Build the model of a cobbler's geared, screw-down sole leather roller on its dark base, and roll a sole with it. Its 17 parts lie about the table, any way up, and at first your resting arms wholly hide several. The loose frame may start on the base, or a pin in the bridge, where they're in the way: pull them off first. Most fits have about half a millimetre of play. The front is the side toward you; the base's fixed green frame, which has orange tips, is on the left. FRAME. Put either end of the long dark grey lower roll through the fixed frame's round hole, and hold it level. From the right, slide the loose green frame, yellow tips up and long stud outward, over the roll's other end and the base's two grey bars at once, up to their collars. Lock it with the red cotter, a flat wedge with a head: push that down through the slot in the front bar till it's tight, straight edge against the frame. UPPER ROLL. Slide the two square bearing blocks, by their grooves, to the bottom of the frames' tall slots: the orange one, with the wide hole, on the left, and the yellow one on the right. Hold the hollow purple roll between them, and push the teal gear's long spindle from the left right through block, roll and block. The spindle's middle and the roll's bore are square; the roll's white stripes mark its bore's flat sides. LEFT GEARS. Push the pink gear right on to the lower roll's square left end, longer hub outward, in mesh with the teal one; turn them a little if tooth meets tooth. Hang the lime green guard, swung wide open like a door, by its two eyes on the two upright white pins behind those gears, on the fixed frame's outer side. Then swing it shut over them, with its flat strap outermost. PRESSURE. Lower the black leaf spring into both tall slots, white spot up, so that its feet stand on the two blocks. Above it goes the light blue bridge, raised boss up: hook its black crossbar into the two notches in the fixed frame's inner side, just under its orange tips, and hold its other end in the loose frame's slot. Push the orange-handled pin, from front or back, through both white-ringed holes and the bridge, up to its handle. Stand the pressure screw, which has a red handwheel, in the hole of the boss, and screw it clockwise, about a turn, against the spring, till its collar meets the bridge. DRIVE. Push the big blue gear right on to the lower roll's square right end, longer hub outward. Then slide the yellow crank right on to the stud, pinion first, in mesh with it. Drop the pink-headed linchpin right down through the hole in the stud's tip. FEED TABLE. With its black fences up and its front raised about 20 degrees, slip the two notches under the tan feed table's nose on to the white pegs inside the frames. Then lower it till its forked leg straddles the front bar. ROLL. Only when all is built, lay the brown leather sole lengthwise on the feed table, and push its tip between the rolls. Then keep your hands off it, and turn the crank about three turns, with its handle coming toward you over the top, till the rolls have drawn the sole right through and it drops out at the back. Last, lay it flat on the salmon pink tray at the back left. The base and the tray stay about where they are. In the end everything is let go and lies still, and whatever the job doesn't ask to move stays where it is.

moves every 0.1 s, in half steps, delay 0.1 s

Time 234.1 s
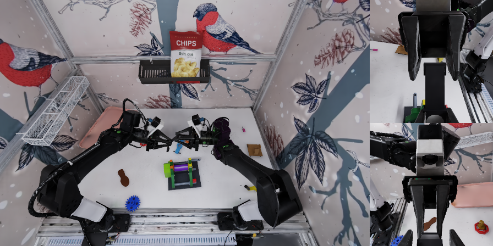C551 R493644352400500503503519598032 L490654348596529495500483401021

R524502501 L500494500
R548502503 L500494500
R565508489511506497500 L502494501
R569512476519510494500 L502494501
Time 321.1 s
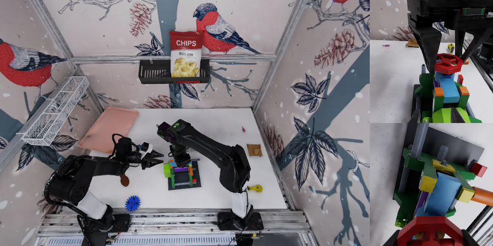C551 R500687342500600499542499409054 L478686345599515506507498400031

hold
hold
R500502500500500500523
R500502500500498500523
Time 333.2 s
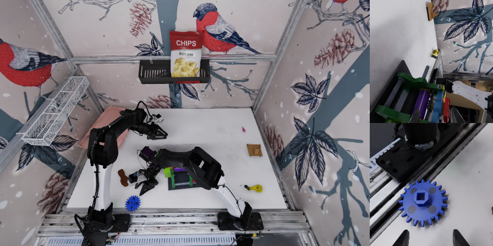C551 R444711312444557440432509572039 L480682378592532477529406483031

R486496470500484525500
R489488483499490520500
R493488487497492514500
R496490486496492512500
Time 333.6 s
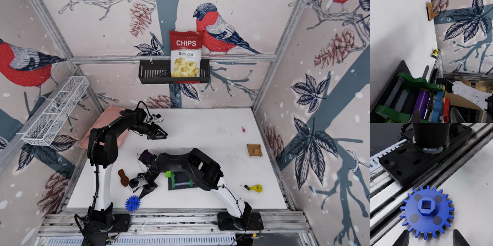C551 R443712309442554438428502569039 L480682378592532477529406483031

R499492486495492509500
R500494487496494507500
R501498489497496505500
R502500492
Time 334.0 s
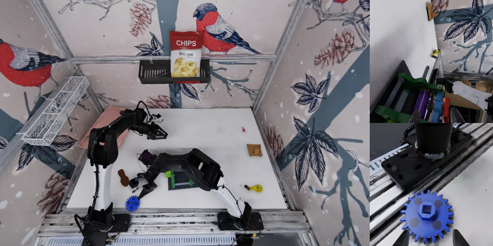C551 R442711308442551437426499567039 L480682378592532477529406482031

R503502495
R506504494
R505504496
R506506497
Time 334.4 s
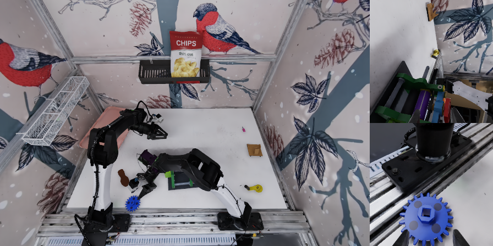C551 R442710308441550436426497567039 L480682378592532477529406482031

R506506497
R506506497
R506506497
R505506496
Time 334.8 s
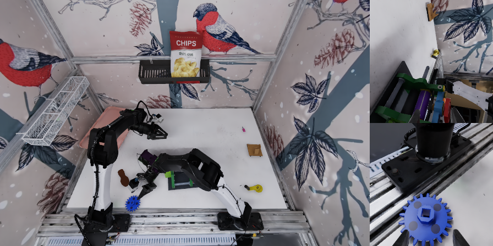C551 R441710308441549436426497567039 L480682378592532477529406482031

R502510492502506492500
R502512488505512487500
R502518483508516481500
R497520489511522479500
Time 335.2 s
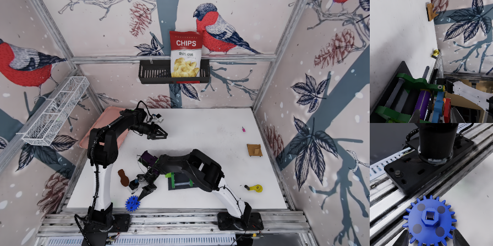C551 R443711305442551436426499567039 L480682378592532477529406482031

R487510502518526483500
R476492519523530490500
R463478528523526499500
R457480525521520502500
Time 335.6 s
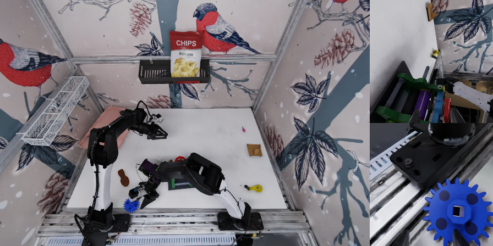C551 R445718299446559440430508571039 L480682378592532477529406482031

R459480526518516505500
R462484525517514507500
R460488524515514506500
R461490522515512506500
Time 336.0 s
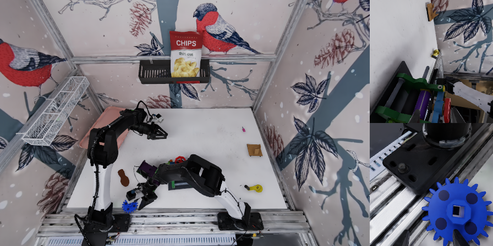C551 R443718298444561443433507573039 L480682378592532477529406482031

R462494521513510505500
R462496521512510507500
R463496523512510507500
R465496524513510505500
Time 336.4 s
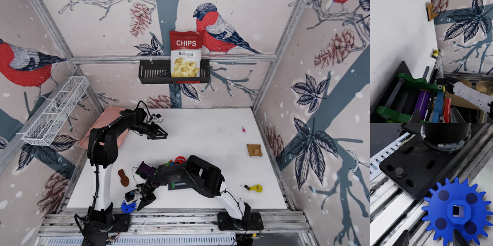C551 R442718297444561444433506574039 L480682378592532477529406482031

R469496524512510504500
R471496525512510504500
R471496525512510504500
R473496526512510504500
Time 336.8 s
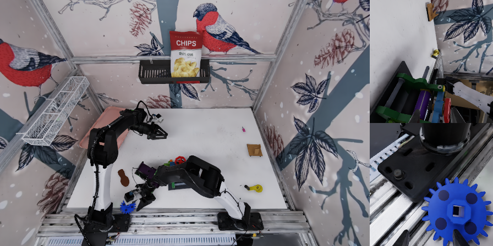C551 R441718297443560444433505574039 L480682378592532477529406482031

R475496525512510502500
R482496522510508503488
R489496517506506501488
R493494510504502502493
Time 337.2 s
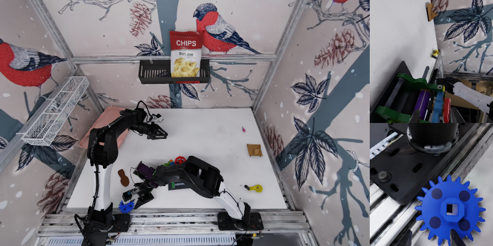C551 R438718299441563449436502577031 L480682378592532477529406482031

R498494504
R499494502
R500494500
R500494500499498502473
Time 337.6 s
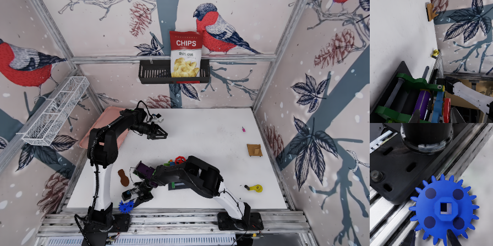C551 R438718300440563451437501577027 L480682378592532477529406482031

R501494498499498502473
R501494498499498502490
R501494498
R499494497
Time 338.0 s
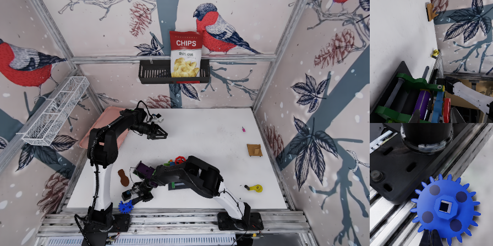C551 R438718300440563451437501577000 L480682378592532477529406482031

R499494497
R499494497
R499494497
R499494497
R499494497
R498494499
R498494499
R500496500
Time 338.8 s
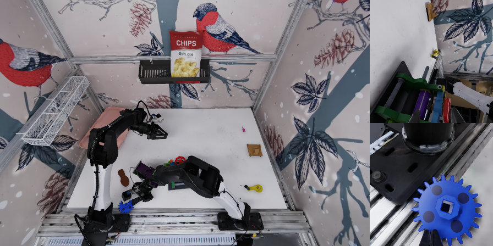C551 R438718300441563450436501577000 L480682378592532477529406482031

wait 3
R503494499498500499500 L478496499500494500500
R505492496 L457492500500488500500
R505486498497500496514 L430488495500480500500
R506480501499500497512 L412488494500476500500
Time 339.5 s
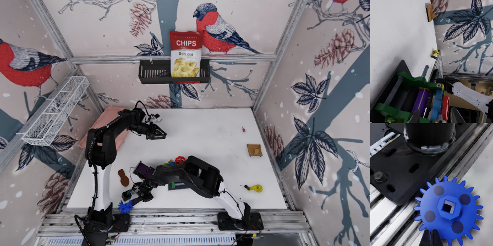C551 R438718300441563449436502577001 L477681377592532480529406483031

R504478505498500499509 L424492494500478500500
R498470504501510503516 L427496489502480501500
R492464503499520506516 L428502482500478500500
R489462503501524507509 L432504480500480500500
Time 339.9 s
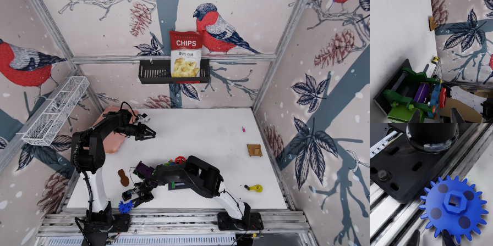C551 R439717299442563449437504577023 L464677376594532492531406486031

R486466506501532507514 L424504476500476500500
R481472506503536508514 L425504471502476501500
R484476505502534505508 L436508471500478500500
R480474508503534508507 L438508467500478500500
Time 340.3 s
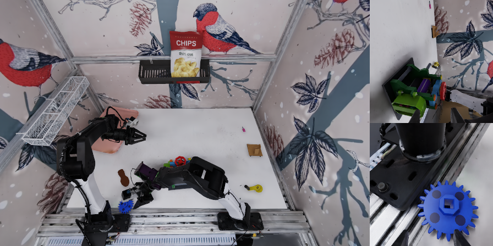C551 R438714299435562455446504584041 L452676371594533504533406491031

R479470514503534508507 L444512468500480500500
R482472513503532508500 L448516466498480499500
R485474512503524508500 L466514480500486500500
R487476511503522506500 L474516482500490500500
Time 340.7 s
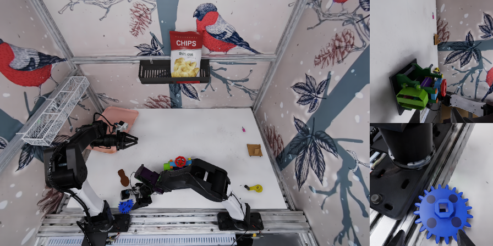C551 R437713300430561463456504590048 L443675366593533516534406495031

R490480511503520506500 L478516482500490500500
R492480507503518506500 L475518480498490499500
R492480507503516506500 L476516481500490500500
R492480507503516506500 L482512486500492500500
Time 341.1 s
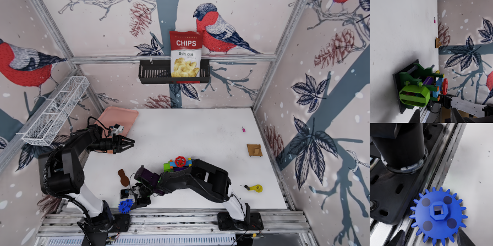C551 R436712300427561468462503592048 L439676363592533521534406497031

R490482506503514506500 L485514485500494500500
R489484503503510506500 L487514486500494500500
R489486503503508506500 L485516485498492499500
R489490503503508506500 L486518484498492499500
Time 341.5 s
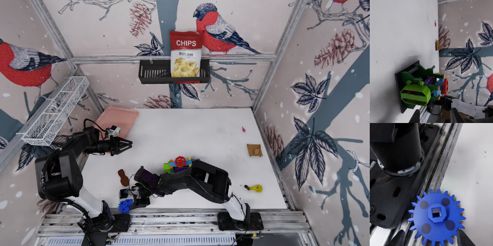C551 R435712300426560470464503593048 L437676361591533524534406497031

R489490503503508506500 L489516490
R489492503504508505500 L493514496
R492494503503508504500 L496514500
R494494503503508504500 L496514500
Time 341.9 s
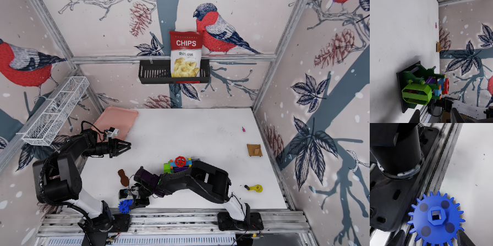C551 R435712300426560470464502593048 L436676360591533527535406497031

R493494505503506504500 L496514498
R494494506503506504500 L496514498
R495494504503506504500 L496512498
R499496502 L498508499
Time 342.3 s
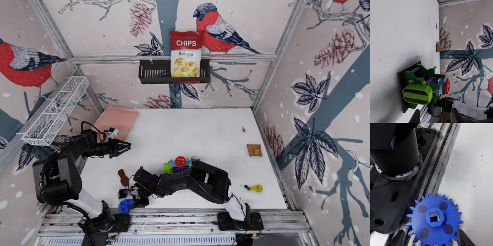C551 R434711301425559472466502594048 L436677360591533527535406498031

L499506502
L500506500
R499494502 L500506500
R499494502 L500506500
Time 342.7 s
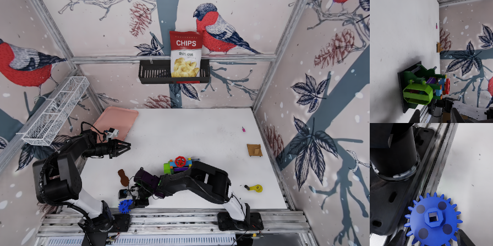C551 R434712301424559473468501595048 L436677359590533527535406498031

R500494500 L500504500
R500494500
R500494500
hold
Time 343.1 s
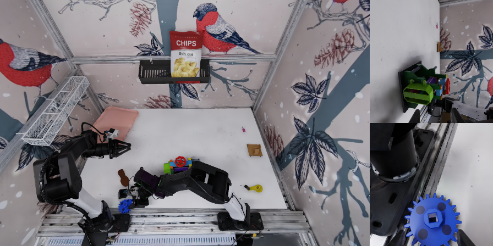C551 R434711301424559474468501595048 L436678360591533527534406499031

hold
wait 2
R495508504501484498500
R489512508501470498500
R479516500501472498500
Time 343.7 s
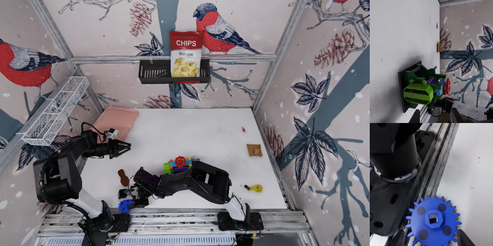C551 R433710300424558472465500594048 L436678360591533527534406499031

R480532494499478497500
R496550482496486491500
R497554480495490488500
R491544482496492491500
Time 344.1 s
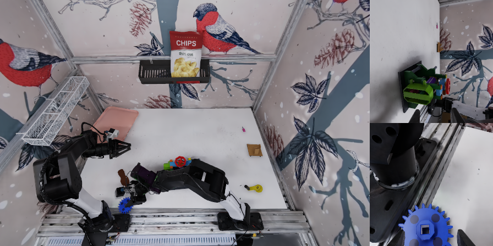C551 R430710302425557467459498591048 L436678360591533527534406499031

R484536483498492495500
R488532485498494495500
R490534485498494495494
R489538487498496495494
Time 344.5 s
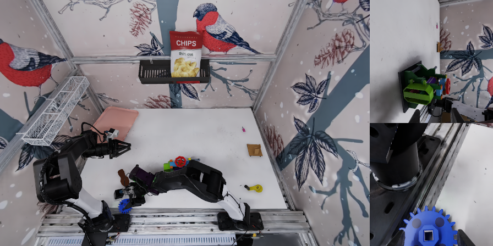C551 R429711300426558466457499590047 L436678360591533527534406499031

R489536492498496495500
R490532493498496495500
R491526495
R493524496
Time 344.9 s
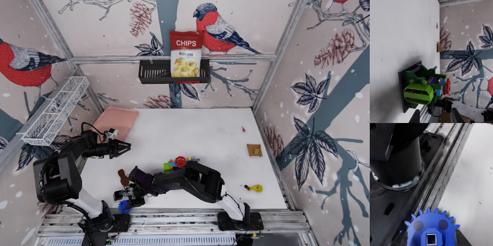C551 R428713299427558465457499590043 L436678360591533527534406499031

R494526494
R496528495
R498526495
R502518496
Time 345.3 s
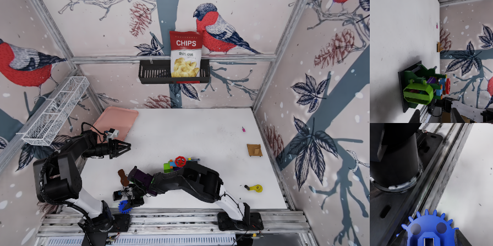C551 R427714299427559465456500590043 L436678359591533527534406499031

R502506496
hold
R499496497
hold
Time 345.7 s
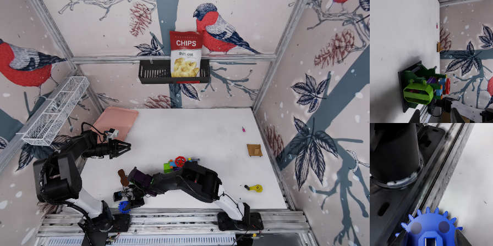C551 R427716299428559464456501590043 L436678359591533527534406499031

hold
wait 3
R500500500500500500490
R500500500500500500490
R500500500500500500494
